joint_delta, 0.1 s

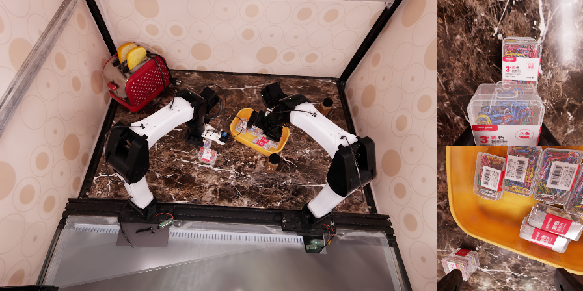R joints 34 95 79 -56 -8 48, 311 -105 134, 18 27 -94, -29 -90 -32, 84. L joints -35 98 81 -70 1 70, 265 121 122, 4 -5 -100, -97 23 -5, 48. Camera -185 45 917, 48 0 -88, 5 -100 2

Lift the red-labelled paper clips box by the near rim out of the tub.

R510567556404547582501 L496508493477483500487
